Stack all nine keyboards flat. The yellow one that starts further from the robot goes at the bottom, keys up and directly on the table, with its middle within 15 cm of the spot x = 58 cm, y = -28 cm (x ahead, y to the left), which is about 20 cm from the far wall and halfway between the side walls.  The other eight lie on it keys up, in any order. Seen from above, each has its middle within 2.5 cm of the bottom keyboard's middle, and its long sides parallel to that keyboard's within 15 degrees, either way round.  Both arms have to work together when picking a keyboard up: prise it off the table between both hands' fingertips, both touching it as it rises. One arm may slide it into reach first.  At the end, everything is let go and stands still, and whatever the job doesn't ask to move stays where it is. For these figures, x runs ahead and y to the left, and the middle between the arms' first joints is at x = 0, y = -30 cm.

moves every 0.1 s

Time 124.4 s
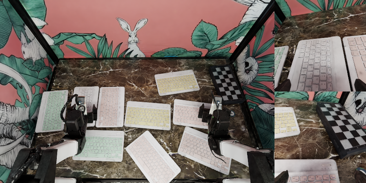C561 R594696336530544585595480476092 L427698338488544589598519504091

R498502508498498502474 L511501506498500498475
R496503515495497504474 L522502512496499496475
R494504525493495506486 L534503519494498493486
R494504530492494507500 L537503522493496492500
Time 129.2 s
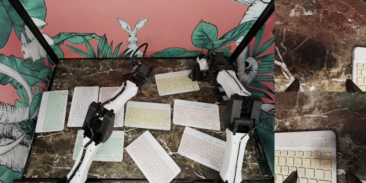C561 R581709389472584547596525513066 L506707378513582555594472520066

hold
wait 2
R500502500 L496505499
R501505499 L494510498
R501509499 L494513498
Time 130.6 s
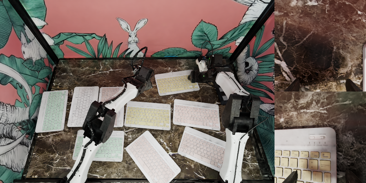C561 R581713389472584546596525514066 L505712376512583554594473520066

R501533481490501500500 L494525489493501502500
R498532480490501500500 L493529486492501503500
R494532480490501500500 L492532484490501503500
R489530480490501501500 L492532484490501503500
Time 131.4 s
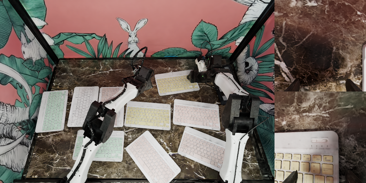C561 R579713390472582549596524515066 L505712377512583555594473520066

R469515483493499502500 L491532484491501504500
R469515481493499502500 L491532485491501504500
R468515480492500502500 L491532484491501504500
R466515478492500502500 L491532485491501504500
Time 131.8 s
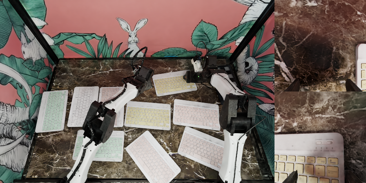C561 R574713390471582550596524516066 L505712377512583555594473520066

R465515477491500502500 L492532484491501504500
R465515477491500501500 L491531484491501503500
R467515477491500501500 L491532484491501503500
R468515476491501501500 L491532484491501504500
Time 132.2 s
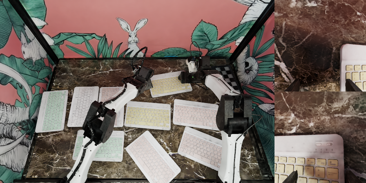C561 R566712389471581550596524517066 L505712377512583555594473520066

R469515476491501501500 L492532484490501504500
R470517475490501501500 L492531484490501504500
R471519474489501501500 L492531484490501504500
R476522471488501501500 L492531484490501504500
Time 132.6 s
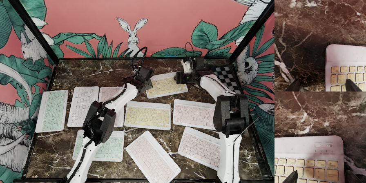C561 R559712388471582550596524516066 L505712377512583555594473520066

R480526469487501500500 L492531484490501504500
R481529466485500501500 L500531485490501503500
R481532464484500501500 L508531486491501503500
R477530464484498503500 L514527487492503501500
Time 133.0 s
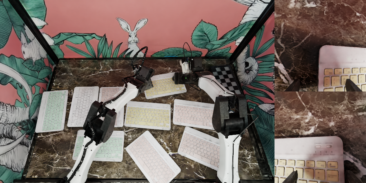C561 R557712388472581551596524516066 L506712378512583555594473520066

R473528464484497504500 L518523486493504498500
R470526464485495505500 L521519484493506496500
R469524465485494506500 L524516485494506495500
R470522466486494506500 L528512486495507493500
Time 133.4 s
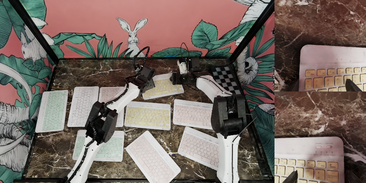C561 R554712387469581550595525517066 L508712378514582555594471519066

R472520467486494506500 L529509487496508493500
R471509474490494507500 L531496493500507492500
R470497481494494507500 L533484498503507491500
R470487482495494507500 L533473500504507490500
R469477484496493507500 L533463501505507490500
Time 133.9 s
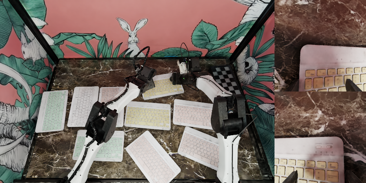C561 R554712387469582549595526517066 L508712377514583554594472519066

R469467483496493507500 L533452501506507490500
R469456484497493507500 L533442503507506490500
R469456488499494508500 L533445504508506489500
R469458492502494508500 L533452504508506489500
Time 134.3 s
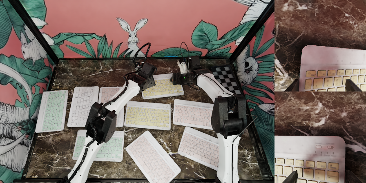C561 R554711384470585544595526515066 L508707377513584552594473520066

R468462493503494508500 L533462503508506489500
R468465494504494508500 L533463503508506489500
R468465495504494508500 L533463504509506488500
R468465496505493508500 L533463504509506488500
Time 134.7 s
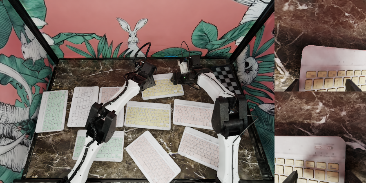C561 R554709384470585543595526515066 L508707376513585552594473520066

R469468497505493508500 L533464505509506488500
R469473497504493508500 L533464505509506488500
R469477496503493508500 L533464505509506488500
R469477496503493508500 L533464505509506488500
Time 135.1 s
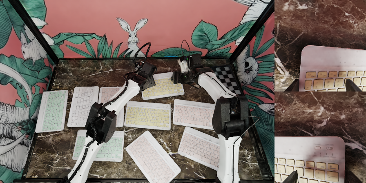C561 R554707384470584544595526515066 L508707376513585552594473520066

R470478496503493508500 L532464505509506488500
R470480496503493508500 L532464505509506489500
R470481495502493508500 L532464505509506488500
R470482495502493508500 L532465505509506488500
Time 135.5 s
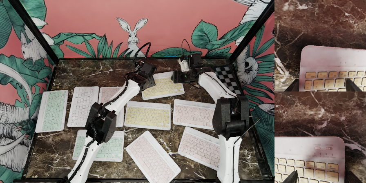C561 R554706384470584545595526515066 L508707376513585552594473520066

R470482495502493508500 L532465505509506488500
R470482495502493508500 L532465505509506488500
R459481492502493509500 L535462504509509486500
R447479489502492511500 L539459503510512484500
R435485489502495512500 L531467504510516484500
R427492489502496512500 L525473506510519483500
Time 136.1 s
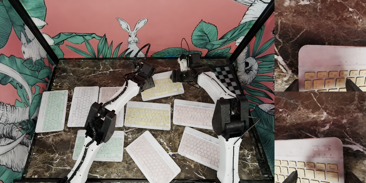C561 R551704385471583548596526513066 L506710374513586549595476518066

R428498487501496512500 L526469511511519482500
R441507487499496510500 L531466517514516482500
R455513487497495509500 L538463519515514482500
R461517487496495508500 L541467516514513482500
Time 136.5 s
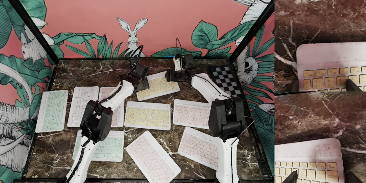C561 R545703387472581552596527510066 L501713375515587547596476514066

R462520486496494508500 L540471515513512483500
R462522485495493508500 L538473514512511483500
R463524484495493507500 L536475512511510484500
R465525484494493506500 L534477511510509485500
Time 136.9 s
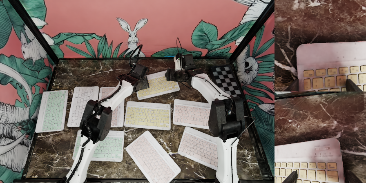C561 R546703388473580554596527508066 L501713377517586549596475512066

R467527484494493506500 L532480510509508486500
R468529484493493505500 L530482509508508487500
R469530484493493505500 L528484509508507488500
R469530484493493505500 L528484509508507488500
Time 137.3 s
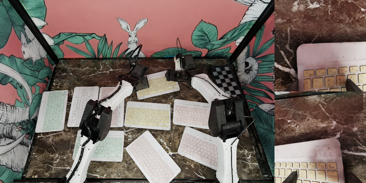C561 R546703388473580554596527508066 L501713377517585549596474512066

R469529484493493505500 L528484509508507488500
R468527484494493505500 L528484508508507488500
R468526484494493505500 L528484508507507488500
R468526484494493505500 L528484507507507488500
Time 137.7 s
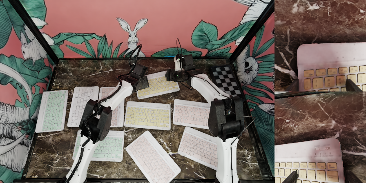C561 R546704388474580554596527507066 L501713378517585550596474511066

R468526484494493505500 L528485507507507488500
R468526484494493505500 L528485507507507488500
R468526484494493505500 L528485506507507489500
R468526484494493505500 L528485506506507489500
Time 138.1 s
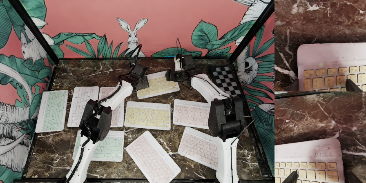C561 R546704388474580554596526507066 L501712378517585550596473511066

R468526484494492505500 L528485506506507489500
R468541484494492506500 L528486506506507489500
R468556484494492506500 L528487506506507489500
R468558484494492505500 L528487506506507489500
R467549483493492506500 L528487506506507489500
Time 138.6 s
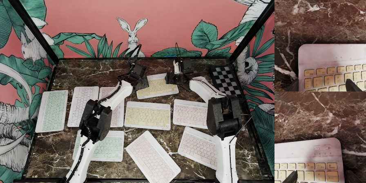C561 R547712388475581553596526506066 L501712378518584551596473511066

R466530485495492506500 L529487505506508489500
R466526484495492507500 L529487505506507489500
R466526484495492507500 L529487505506507489500
R466526484495492506500 L529487505506507489500
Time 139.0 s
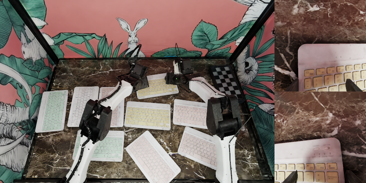C561 R547712388475580554596526507066 L501712378518584551596473511066

R467526483494492506500 L529487505506507489500
R481526486494496503500 L514490507506504493500
R496527489494500499500 L499492510505500498500
R495527489494500499500 L499492510505500498500
R507520490494501498500 L487494509504499499500
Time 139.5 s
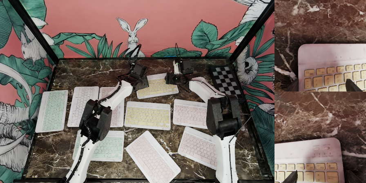C561 R547712388475580554596526506066 L501712378518584551596473511066

R519513491494502497500 L475495509504498500500
R526502492494502497500 L467492508504498500500
R533491492494502497500 L462489505502498501500
R533481492494502497500 L463479505501498502500
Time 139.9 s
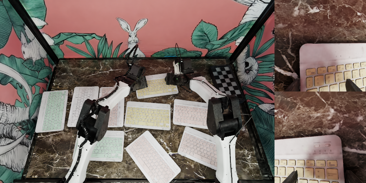C561 R547712386473582550596527508066 L499712378522583552595469509066

R531471496497503497500 L466468506501497504500
R537473492500506496500 L482469498502498504500
R542482485500508496500 L496472490502499505500
R549494475499510495500 L508478483502499505500
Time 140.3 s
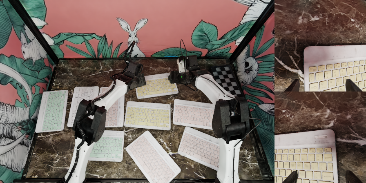C561 R551703382472583549596528507066 L499706378524581553594468507066

R554504471499511495500 L516487476501500506500
R554508473499511495500 L516495473499499507500
R553505475501511495500 L512498475499498507500
R551500478502511495500 L508497479500496507500
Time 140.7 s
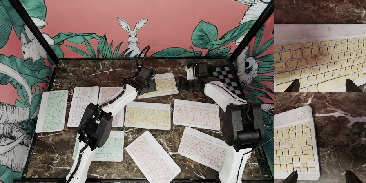C561 R561705370476585546596528499066 L513705368528582550595468500066

R551499476503511495500 L507496480501495507500
R551499475503511495500 L508496480501496507500
R552502473502511495500 L510496479501496507500
R552503472501511495500 L510496479501496507500
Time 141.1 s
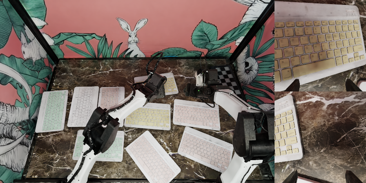C561 R571704360479585548596528492066 L525705359529582549595469496066

R551504472501510495500 L510497481501496507500
R550504470501510495500 L511497483502496507500
R549505469501510495500 L512497486502496506500
R549506468500510495500 L513501487502496507500
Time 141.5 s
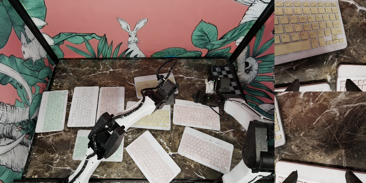C561 R581704350482585549595528485066 L537702350532581549594468492066

R549506468500510495500 L512508486501496508500
R548507468500509495500 L511516486500496509500
R538507477500507495500 L498521492499495510500
R534507478499506495500 L494521495499494511500
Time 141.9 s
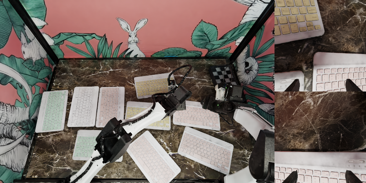C561 R590704342485585550594529479066 L548702342534581548594468488066

R531508479499506495500 L492518498500494510500
R533509476498507495500 L494515500501494509500
R533508478498507495500 L493515500501495509500
R528508482499506495500 L491515501501495509500
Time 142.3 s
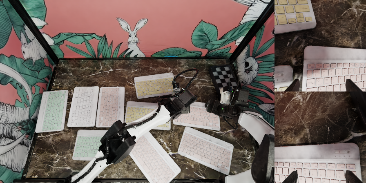C561 R595705337487585551593529477066 L553703338534581547594468487066

R525509483498505495500 L488516503501495510500
R523510484498505495500 L485516506501494510500
R523509486498505495500 L484516507501494509500
R522510485498505495500 L484516507501494509500
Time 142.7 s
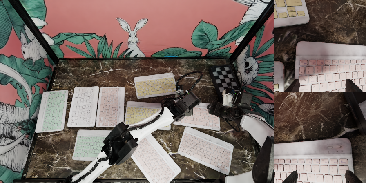C561 R597705335487585551593528476066 L556703336534582547594469487066

R522509485498505495500 L484516506501494509500
R522510485498505495500 L485516507502495509500
R521509487498505495500 L483516508502495509500
R519508490498505496500 L481515510502494509500
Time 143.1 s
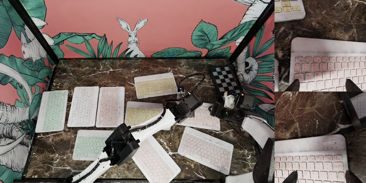C561 R599706333488586550593528475066 L558704335534582547594469486066

R518508491498505496500 L480514512502494509500
R517507491498505496500 L479513513502494509500
R517507491498505495500 L478513513502494509500
R517508491498504495500 L478513512501494509500
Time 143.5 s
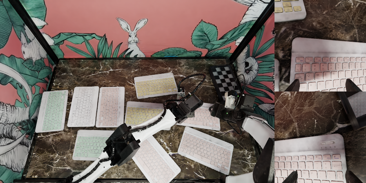C561 R600706332488586550592528474066 L557705335532582547595471487066

R515507493498504495500 L480512511501495508500
R511504496499503496500 L485508508501496505500
R506502498500502497500 L489503508501497503500
R503501499 L493500507
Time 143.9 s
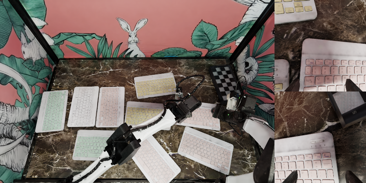C561 R603708331493587550593524471066 L554707336526583549597477489066

L496500504
hold
L502500498
L502500498
L502500498
L502500498
L502500498
L502500498
L502500498
L502500499
hold
R500505500 L501504499
R500510499 L501508499
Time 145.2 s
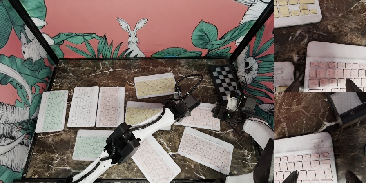C561 R604708331494586550593524471066 L552708337524584549597478490066

R500513499 L500512500
R500515499 L501512500
R499515500 L502512500
R499516499 L502513499499501499500
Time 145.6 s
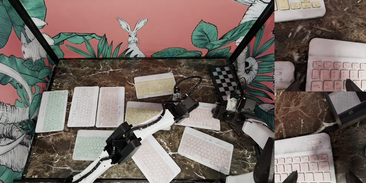C561 R604709331495586552593523471066 L552712337524584549597478491066

R498517497497499502500 L500514498498501500500
R498517495496499502500 L499515496497501501500
R497517493495499503500 L497519494496501503500
R495517491494499503500 L495523492495501504500
